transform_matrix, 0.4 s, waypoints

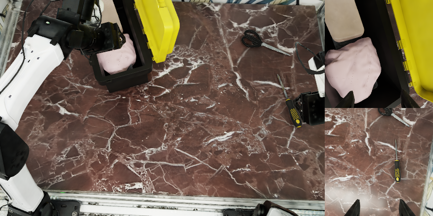R 282 -363 250, 48 11 -87, 23 -97 1, 52. L 459 127 190, 45 -35 -82, 2 -92 40, 60. Camera 18 -37 891, 34 2 -94, 5 -100 -1
right matrix: 0.847 0.234 0.478 0.282 0.207 -0.972 0.109 -0.363 0.490 0.006 -0.871 0.250; gripper: 0.052
left matrix: 0.894 0.021 0.448 0.459 0.196 -0.917 -0.348 0.127 0.403 0.399 -0.824 0.190; gripper: 0.060

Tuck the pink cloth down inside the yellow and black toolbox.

right matrix: 0.847 0.235 0.477 0.282 0.207 -0.972 0.111 -0.363 0.490 0.004 -0.872 0.250
left matrix: 0.884 -0.075 0.461 0.472 -0.070 -0.997 -0.029 0.137 0.462 -0.007 -0.887 0.159
